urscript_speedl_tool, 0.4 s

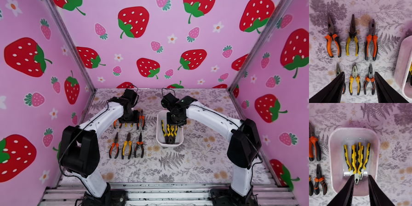R 113 669 406, 2 95 30, 100 -1 -3, 34. L -144 677 424, 0 97 26, 100 0 0, 65. Camera 797, 0 77 64, 100 1 0

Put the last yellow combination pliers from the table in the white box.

speedl(in_tool([-0.004, 0.004, 0.002, -0.01, -0.02, -0.01]), a=5) # right
rq_move(162) # right
speedl(in_tool([0.000, 0.000, 0.000, 0.00, 0.00, 0.00]), a=5) # left
rq_move(75) # left
